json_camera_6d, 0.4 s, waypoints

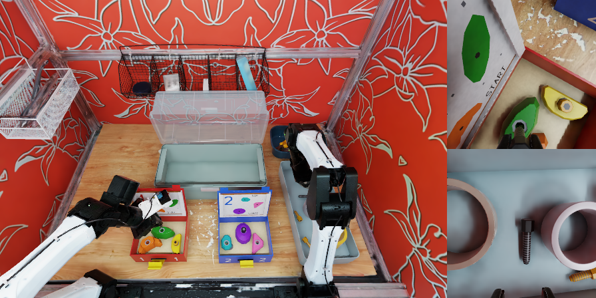R 301 120 907, 33 68 65, 0 69 -72, 25. L -211 231 787, 46 35 82, 50 66 -56, 15. Camera 877, -1 -64 -76
{"right": {"position": [0.301, 0.120, 0.907], "rotation": [0.942, -0.240, -0.233, -0.003, 0.690, -0.724], "gripper": 0.025}, "left": {"position": [-0.211, 0.231, 0.787], "rotation": [0.731, -0.669, -0.130, 0.502, 0.657, -0.562], "gripper": 0.015}}

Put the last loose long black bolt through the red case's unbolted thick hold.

{"right": {"position": [0.305, 0.134, 0.919], "rotation": [0.932, -0.289, -0.217, 0.037, 0.674, -0.738], "gripper": 0.026}, "left": {"position": [-0.211, 0.235, 0.795], "rotation": [0.732, -0.671, -0.120, 0.501, 0.649, -0.572], "gripper": 0.000}}
